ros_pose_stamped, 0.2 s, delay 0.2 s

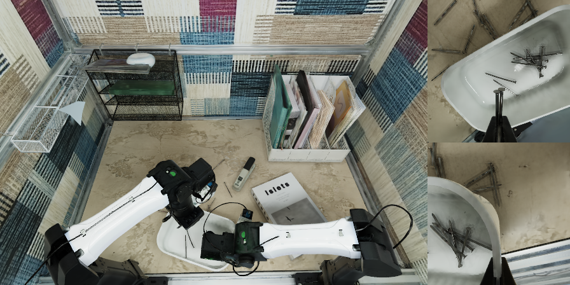R 90 -4 99, 28 4 -96, -34 -93 -13, 5. L 155 134 183, 1 -4 -100, -75 -66 2, 5. Camera -112 62 886, 62 -2 -78, -2 -100 0
right_pose: {position: {x: 0.0901, y: -0.0036, z: 0.0989}, orientation: {x: -0.974, y: 0.180, z: -0.134, w: 0.044}}
right_gripper: {position: 0.0046}
left_pose: {position: {x: 0.1552, y: 0.1340, z: 0.1834}, orientation: {x: 0.911, y: -0.412, z: 0.012, w: 0.017}}
left_gripper: {position: 0.0051}

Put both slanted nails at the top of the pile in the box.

right_pose: {position: {x: 0.0902, y: -0.0036, z: 0.0990}, orientation: {x: -0.973, y: 0.181, z: -0.135, w: 0.045}}
right_gripper: {position: 0.0000}
left_pose: {position: {x: 0.1422, y: 0.1446, z: 0.0899}, orientation: {x: 0.914, y: -0.406, z: -0.008, w: 0.000}}
left_gripper: {position: 0.0000}
